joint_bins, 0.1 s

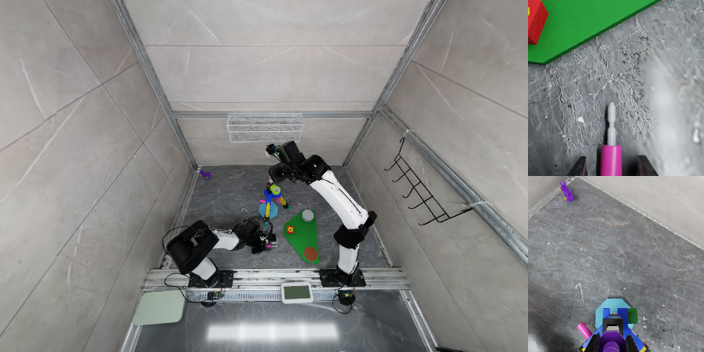R joints 45 111 136 -70 5 5, 356 22 369, 56 43 -71, 60 -80 0, 19. L joints -45 89 22 11 30 37, 148 37 17, -1 -71 -71, -100 1 0, 35. Camera -122 65 910, 65 -1 -76, -1 -100 0

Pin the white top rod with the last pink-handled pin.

128 128 128 128 128 128 0 128 128 128 128 128 128 0
